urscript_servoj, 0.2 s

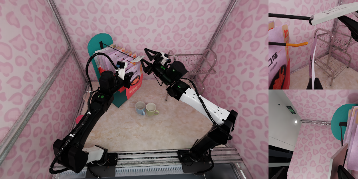R joints 41 92 95 18 -3 91, 375 26 545, 68 65 35, 25 24 -94, 69. L joints -23 72 73 -2 19 -4, 367 95 430, 75 -66 -3, -65 -75 9, 4. Camera -145 95 870, 66 -2 -75, -3 -100 0
servoj([0.7180, 1.6075, 1.6611, 0.3101, -0.0515, 1.5860]) # right
rq_move(66) # right
servoj([-0.3941, 1.2580, 1.2683, -0.0356, 0.3335, -0.0742]) # left
rq_move(245) # left

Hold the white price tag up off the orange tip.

rq_move(70) # right
servoj([-0.3876, 1.3199, 1.3568, -0.0114, 0.3406, -0.0632]) # left
rq_move(253) # left
